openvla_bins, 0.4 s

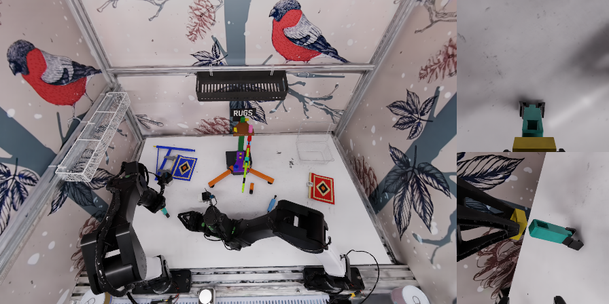R -175 251 801, -88 -13 47, 40 37 84, 26. L -274 210 831, 17 45 88, 83 41 -37, 25. Camera 876, -1 -65 -76

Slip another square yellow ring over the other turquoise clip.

128 128 127 128 128 128 73 127 131 132 127 130 132 0
